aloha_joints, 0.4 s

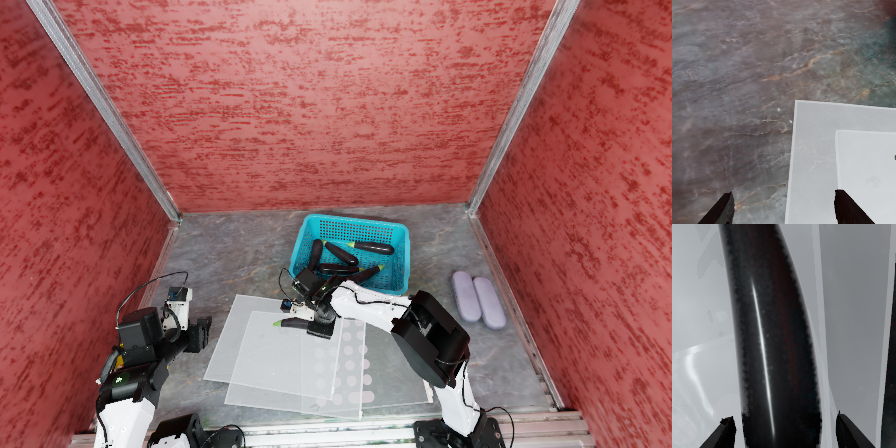R joints 48 117 82 -44 -3 -29, 278 17 34, 12 18 -98, 97 -23 7, 55. L joints 12 41 32 -33 13 10, 251 317 155, 75 -6 -66, -8 -100 0, 56. Camera -62 -28 881, 64 -1 -77, -4 -100 -1
[0.209, 0.715, 0.551, -0.574, 0.222, 0.182, 0.61, 0.839, 2.033, 1.434, -0.759, -0.058, -0.501, 0.60]

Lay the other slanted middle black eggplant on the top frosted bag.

[0.209, 0.715, 0.551, -0.574, 0.222, 0.182, 0.61, 0.841, 1.990, 1.472, -0.845, -0.058, -0.497, 0.62]
